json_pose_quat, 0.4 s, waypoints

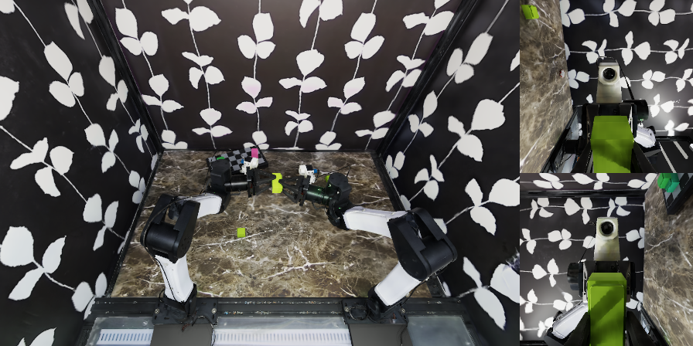R 347 -8 237, 33 94 -1, -2 0 -100, 31. L 366 27 237, 11 -99 0, 1 1 100, 31. Camera -136 81 884, 64 -1 -77, 0 -100 2
{"right": {"position": [0.347, -0.008, 0.237], "rotation": [0.695, -0.699, 0.125, -0.113], "gripper": 0.031}, "left": {"position": [0.366, 0.027, 0.237], "rotation": [0.708, 0.705, 0.042, 0.033], "gripper": 0.031}}

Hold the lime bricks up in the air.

{"right": {"position": [0.348, -0.008, 0.235], "rotation": [0.695, -0.699, 0.125, -0.110], "gripper": 0.020}, "left": {"position": [0.368, 0.027, 0.236], "rotation": [0.707, 0.704, 0.045, 0.039], "gripper": 0.017}}
